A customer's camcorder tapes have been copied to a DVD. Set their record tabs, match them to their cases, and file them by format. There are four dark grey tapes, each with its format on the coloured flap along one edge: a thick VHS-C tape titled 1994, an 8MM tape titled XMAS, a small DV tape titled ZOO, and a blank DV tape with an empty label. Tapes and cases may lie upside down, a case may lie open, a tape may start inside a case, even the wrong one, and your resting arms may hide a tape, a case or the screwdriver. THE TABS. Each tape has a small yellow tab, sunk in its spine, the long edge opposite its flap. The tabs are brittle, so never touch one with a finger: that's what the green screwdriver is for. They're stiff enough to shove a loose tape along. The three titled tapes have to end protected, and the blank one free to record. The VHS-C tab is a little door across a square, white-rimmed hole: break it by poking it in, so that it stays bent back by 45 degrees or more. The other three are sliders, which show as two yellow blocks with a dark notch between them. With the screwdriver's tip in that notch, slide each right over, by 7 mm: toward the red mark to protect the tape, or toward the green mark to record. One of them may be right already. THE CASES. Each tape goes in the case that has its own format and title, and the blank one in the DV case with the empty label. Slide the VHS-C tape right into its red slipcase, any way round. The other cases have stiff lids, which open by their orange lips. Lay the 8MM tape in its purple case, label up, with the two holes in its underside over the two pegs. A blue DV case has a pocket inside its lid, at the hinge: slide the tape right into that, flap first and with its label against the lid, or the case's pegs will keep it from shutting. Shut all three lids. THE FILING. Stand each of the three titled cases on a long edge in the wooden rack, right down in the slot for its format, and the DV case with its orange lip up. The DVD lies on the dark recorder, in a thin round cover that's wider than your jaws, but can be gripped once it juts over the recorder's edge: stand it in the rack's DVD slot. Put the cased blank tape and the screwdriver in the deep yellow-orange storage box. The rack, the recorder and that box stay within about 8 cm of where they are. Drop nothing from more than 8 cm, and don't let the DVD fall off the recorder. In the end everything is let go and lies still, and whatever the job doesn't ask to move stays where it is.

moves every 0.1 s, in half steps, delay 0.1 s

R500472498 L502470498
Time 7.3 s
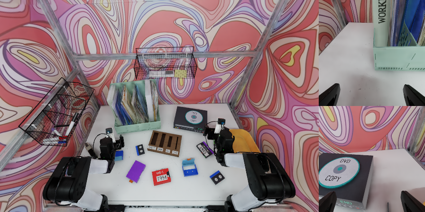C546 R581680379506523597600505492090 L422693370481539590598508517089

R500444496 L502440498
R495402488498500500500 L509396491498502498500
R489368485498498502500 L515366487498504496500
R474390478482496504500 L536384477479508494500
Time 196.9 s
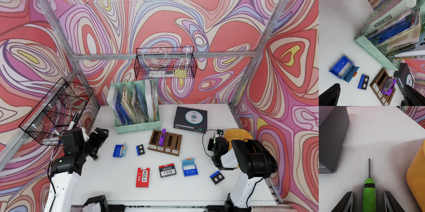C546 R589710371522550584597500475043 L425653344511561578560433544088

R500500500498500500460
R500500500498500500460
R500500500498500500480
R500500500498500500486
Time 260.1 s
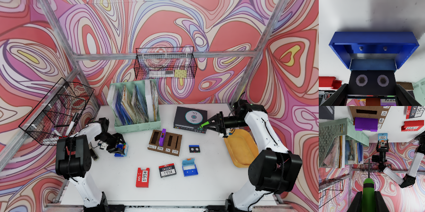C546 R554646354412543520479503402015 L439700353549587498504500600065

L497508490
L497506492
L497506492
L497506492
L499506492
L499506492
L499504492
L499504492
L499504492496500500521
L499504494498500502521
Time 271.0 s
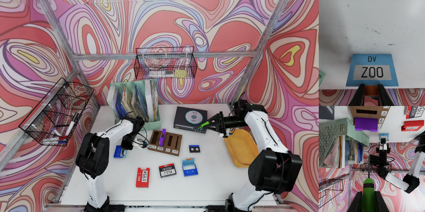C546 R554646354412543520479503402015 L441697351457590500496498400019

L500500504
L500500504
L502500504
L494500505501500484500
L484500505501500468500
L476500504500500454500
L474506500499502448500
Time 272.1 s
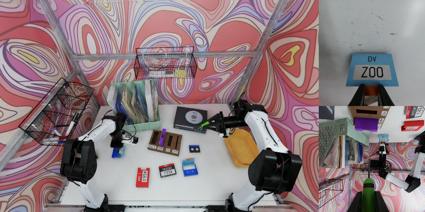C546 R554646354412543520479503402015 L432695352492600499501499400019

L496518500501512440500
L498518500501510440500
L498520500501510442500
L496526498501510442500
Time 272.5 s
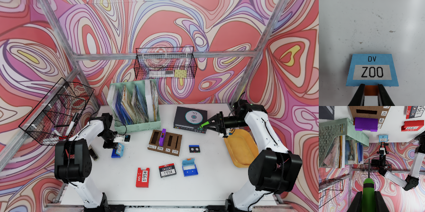C546 R554646354412543520479503402015 L428696352515599499501499400019

L492542499499510462500
L490550497498510480500
L494546497499510492500
L496550496499508510500
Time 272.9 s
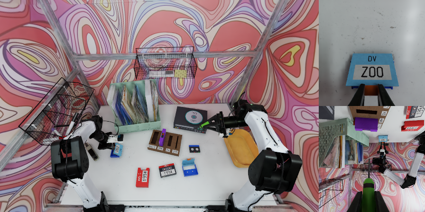C546 R554646354412543520479503402015 L424698353530595501500500400019

L495558494498508522500
L491558493496506526500
L493560493494504529500
L491558493494500529500
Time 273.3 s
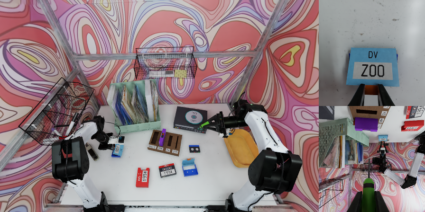C546 R554646354412543520479503402015 L423701353521598501496502400020

L488554495494498529500
L490546495496498522500
L492544495495498516500
L492546495497496510500
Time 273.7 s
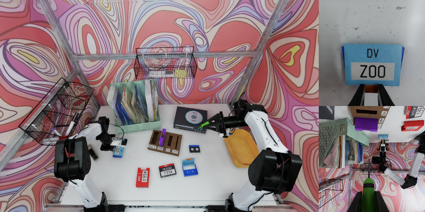C546 R554646354412543520479503402015 L422704353508600501495501400020

L494544495497496506500
L495540494496498504500
L499534494494498503500
L499532494494498503500
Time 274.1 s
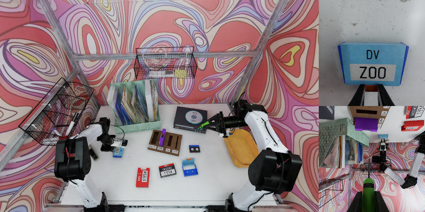C546 R554646354412543520479503402016 L421705353506600501496502400020

L499532494
L499532494
L501528494
L501524494
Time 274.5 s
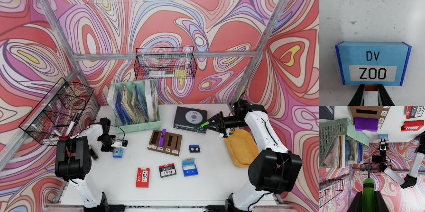C546 R554646354412543520479503402015 L421706353505600501496501400019

L501524494
L503524494496500498540
L503524492494500499540
L502526482490500499540
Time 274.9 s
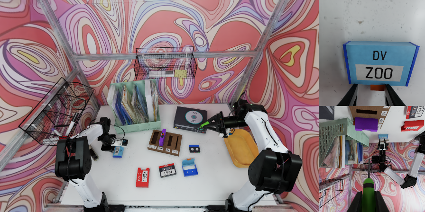C546 R554646354412543520479503402015 L421706356504600505496505400048

L503528466484500499526
L503530460482500498516
L504530453478500498500
L504532449476500498500
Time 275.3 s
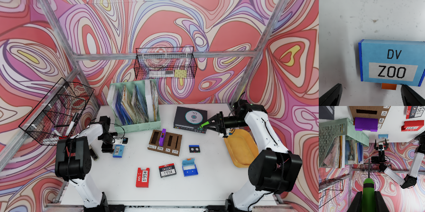C546 R554646354412543520479503402016 L421705358504599510496510401083

L504532449476500498500
L504532449476500498500
L502514450476500498500
L498494450476500498500
L508470455480502498500
L520442472492504499500
L550418498512510499500
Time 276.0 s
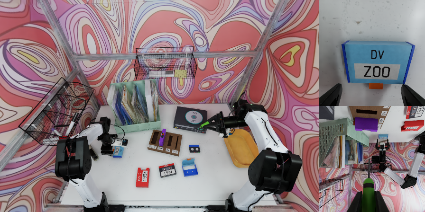C546 R554646354412543520479503402015 L421704353504600501496501400083

L577400509526512498500
L605386511540516495500
L617382508545516490500
L624386497547514484500
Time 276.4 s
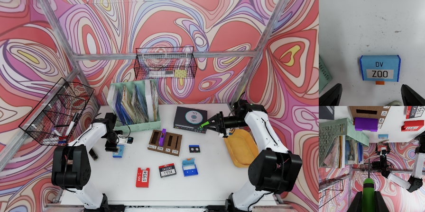C546 R554646354412543520479503402015 L437689355506598517485518403083

L627394487546512478500
L634436470533502463500
L641472464524492450500
L640518452503480438500
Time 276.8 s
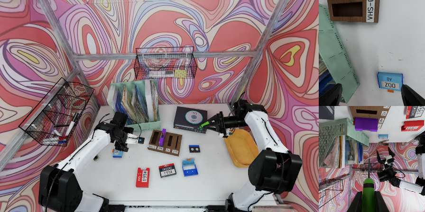C546 R554646354412543520479503402016 L458678349519592534481537409083

L640542448492474430500
L633546440479470426500
L630538430475468422500
L624524421469470422500
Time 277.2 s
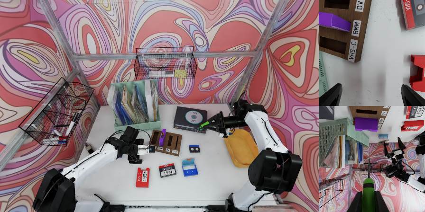C546 R554646354412543520479503402015 L474691337536589527498530405083

L617516410465472423500
L598502421466478433500
L578492433469482440500
L560474471482488455500
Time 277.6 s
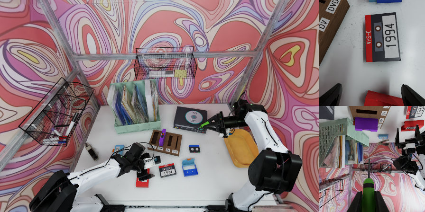C546 R554646354412543520479503402016 L486701319556582515515507401083

L542464494493492466500
L531460509502496476500
L523466508504500482500
L519472506505502486500
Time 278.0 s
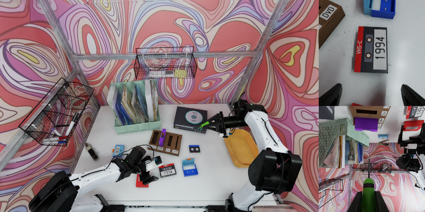C546 R554646354412543520479503402015 L491701317564576513522498402083

L516474505505502486500
L512478505505502490500
L508486503503502494500
L504496500
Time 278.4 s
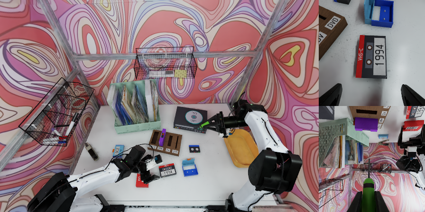C546 R554646354412543520479503402015 L492698317568572514521499402083

hold
hold
hold
L515502507495500516500
L529500515489500533500
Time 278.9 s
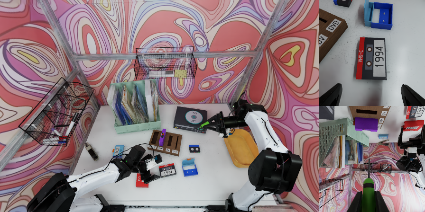C546 R554646354412543520479503402016 L493697317568572513521499402083

L546498520485500558500
L546500518485498576500
L520510502487496581500
L491522489489496581500
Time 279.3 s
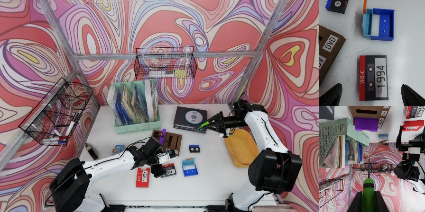C546 R554646354412543520479503402015 L509692321550586507516499401083

L459528486492494565500
L451528488494494547500
L451522492495494531500
L466516499498494520500
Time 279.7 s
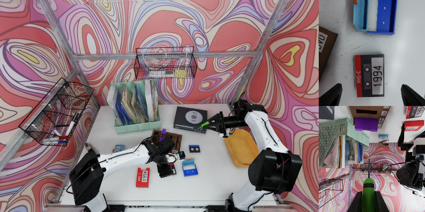C546 R554646354412543520479503402015 L507694319532595505516499401083

L478510502499496514500
L482510504499496512500
L488508503499496510500
L494504503
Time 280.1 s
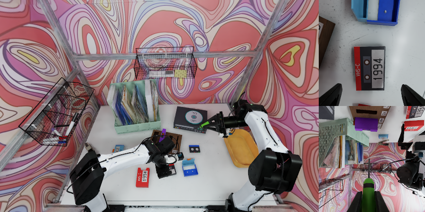C546 R554646354412543520479503402016 L504695319526596504517500402083

L496500502
hold
hold
hold
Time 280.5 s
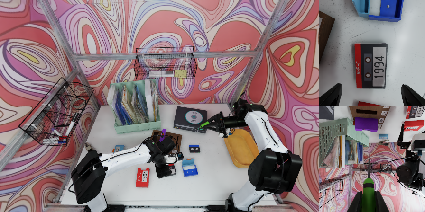C546 R554646354412543520479503402015 L503696319523597504519500402083

hold
L506520503
L510542505502500498500
L512558505
L510570501
L508562499
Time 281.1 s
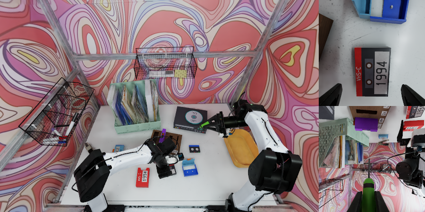C546 R554646354412543520479503402016 L505700320524597505519500402083

L510550499
L508530499
L504520498
L502514496
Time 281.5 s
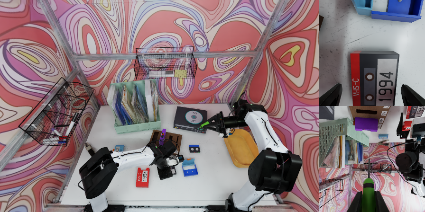C546 R554646354412543520479503402015 L506706321524597505519500402083

L497514494
L495516492
L495516492
L495514492
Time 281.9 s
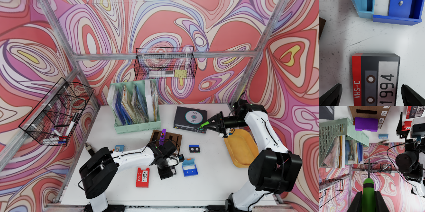C546 R554646354412543520479503402015 L506707321525597506519501402083

L497508494
L500504496
hold
hold
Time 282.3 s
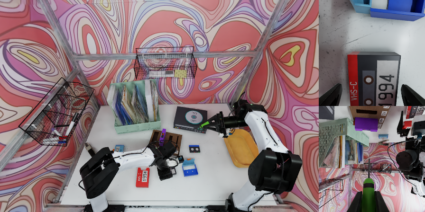C546 R554646354412543520479503402016 L506708320524597505519501402083

hold
hold
L498500500500500500460
L498500500500500500460
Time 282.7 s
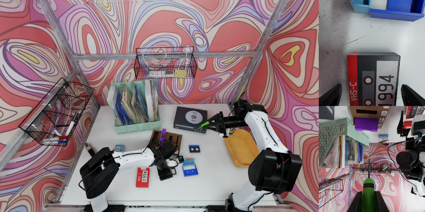C546 R554646354412543520479503402015 L506708320524597505519501402074

L500498500500500500460
L500500500500500500460
L500500500500500500460
L500498500500500500460
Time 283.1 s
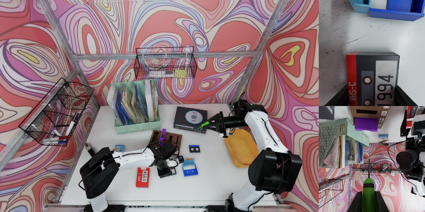C546 R554646354412543520479503402016 L506708320524597505519501402058

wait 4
R489490489516498497490 L500480500
R480478476530496493490 L498464500
R470456456553494487490 L501438516504494496490
R461436447571492484490 L505414536509490489490
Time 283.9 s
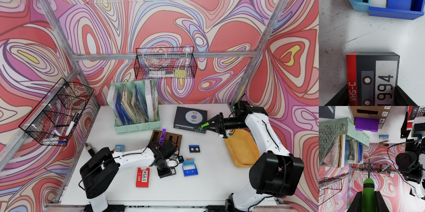C546 R553646352412543522480509402016 L505708320523597504519500402058

R461430443581492481490 L514384567520482478490
R465436449583494483490 L518362595532474471490
R475450466573496486490 L512346613539468466490
R480460480561498489490 L506340618541464464490
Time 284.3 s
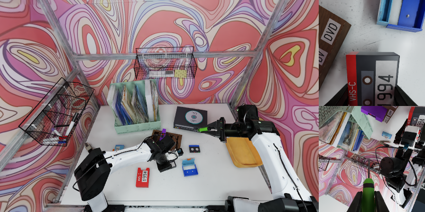C546 R545635338414538534487548413015 L506694330529594516529507405058

R490472501541500490490 L494332615543464462490
R497484510528502494490 L488326615545462462490
R501492516518502494490 L483316610547462460490
R501496512512502495490 L481308608546460456490
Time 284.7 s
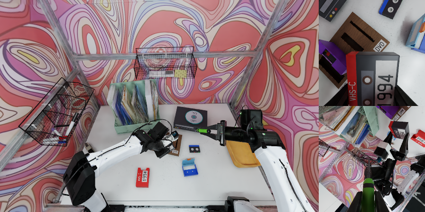C546 R544632337415535539489560421015 L503676344535586537547517414058

R501494510512502497490 L514318595534456435490
R501494510510500497490 L547332584523454414490
R499496506510500497490 L593362558505460397490
R498496504506500497490 L624380539492468386490
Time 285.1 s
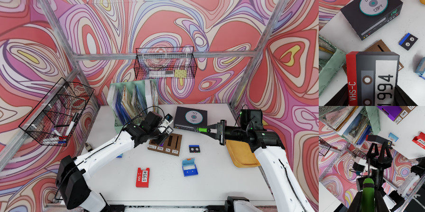C546 R544632338415535540489562422015 L504661355544573552567512427058

L639392524479478379490
L642408512469486380490
L621418502469494394490
L598414497472498406490
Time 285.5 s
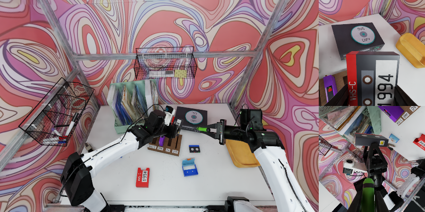C546 R544631338416535541489563423015 L521654358566554552573468440058

L564412500488500431490
L541416504500502452490
L525428506507502467490
L518440504510502477490
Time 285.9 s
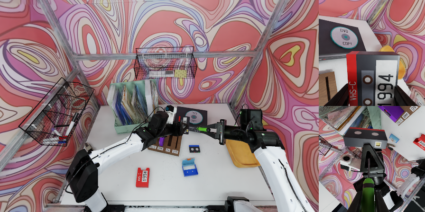C546 R544631338416535541489563423016 L530651357577542548563443448058

L514446505512502481490
L514448505513504483490
L512452505513504485490
L508460505511502487490
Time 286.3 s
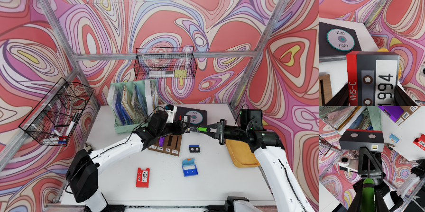C546 R544631338416535541489563423015 L531648357579538548560440448058

L505468506509500491490
L502478504506500495490
L500486502
L500490500
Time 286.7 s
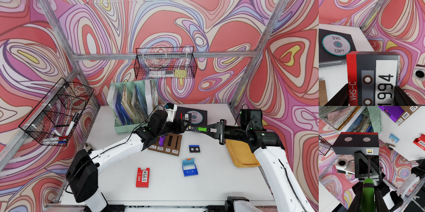C546 R544631338416535541489563423015 L532645358581533549557439445058

L500490500
L498492500
L498496500
hold
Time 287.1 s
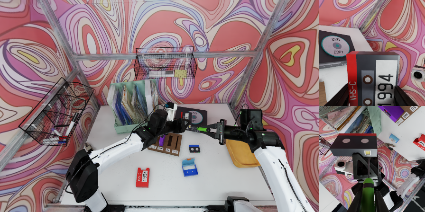C546 R544631338416535541489563423016 L532644358581532549557439445058

hold
hold
hold
hold
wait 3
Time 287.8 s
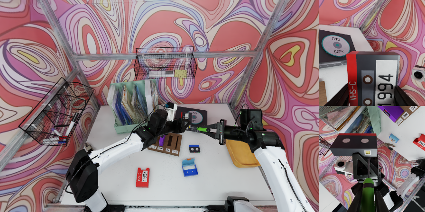C546 R544631338416535541489563423016 L532644358581533549557439445058

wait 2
R496500504
R493502509
R491504515
R495504516
R498508518
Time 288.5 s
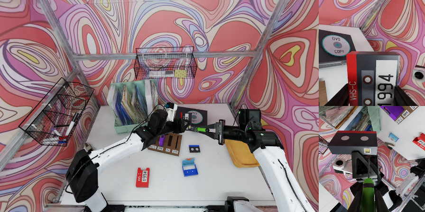C546 R543631338415535539491564424015 L532644358581533549558440445058

R498512520
R500514518
R501516516
R501518516
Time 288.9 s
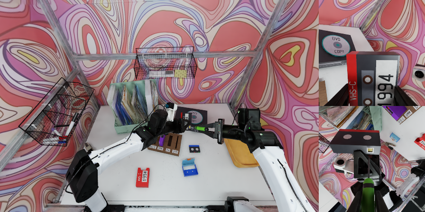C546 R542630339415534540491565425015 L532644358581533549558440445058

R501518514494504501490
R501518514494504501490
R503518512494504501490
R503518510
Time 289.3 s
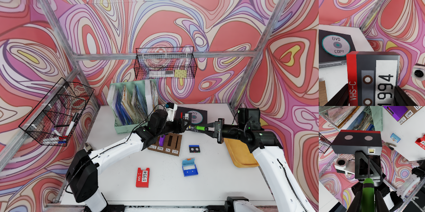C546 R542631339415534541490565425015 L532644358581533549557440445058

R503512506
R502506504
hold
hold
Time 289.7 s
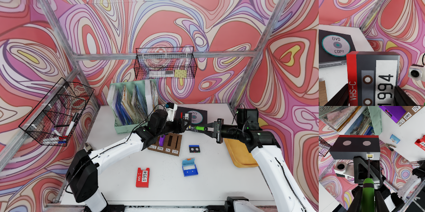C546 R542632340416535541489564424015 L532644358581533549557440445058

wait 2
R500502498
hold
R500504498
R500502496
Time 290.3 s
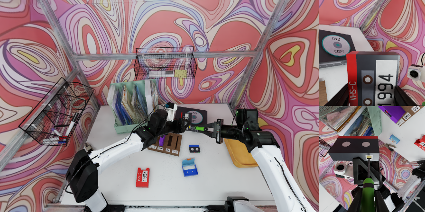C546 R542633340416535541489563423015 L532644358581533549557440445058

hold
R500498496
R500494498
R500494496
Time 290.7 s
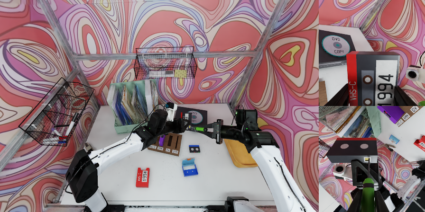C546 R542634340416535541489563423016 L532644358581533549557440445058

R500494496
R500494496
hold
hold
hold
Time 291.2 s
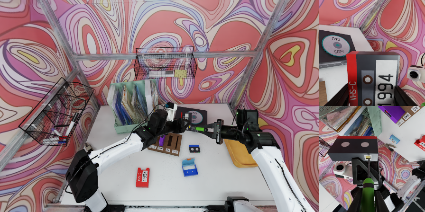C546 R542633340416535541489563423015 L532644358581533549557440445058

hold
R498502502
R497504506
R495506508
R493508509
R491514511
R489516513
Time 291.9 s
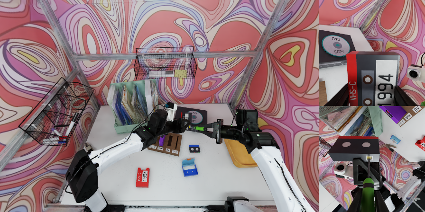C546 R542633341416535541489564424015 L532644358581533549557440445058

R489520517
R487522517
R489520517 L504498496
R491516517 L506498495
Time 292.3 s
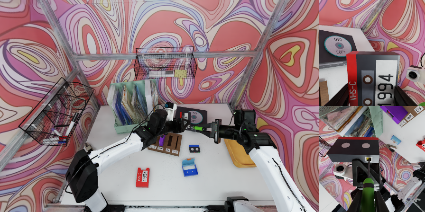C546 R540635342416534541489564424015 L531644358580533550559440446058

R495508516 L506498495
R497504516 L504498496
R499500514 L504498496
R499498516 L504500498
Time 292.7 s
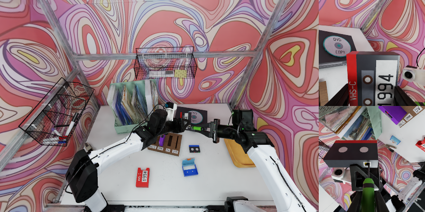C546 R540636343416535541489563423015 L531644358580533550558440445058

R505494510
R510490503
R515486493 L504500496
R515482487
R515480485
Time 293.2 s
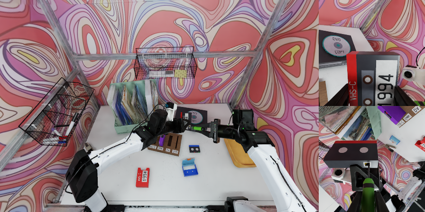C546 R541636342416536541489562422015 L532644357581532548557440444058

R516470477 L498500504
R520462472 L495502506
R514466477 L493504509
R507478483 L493506509
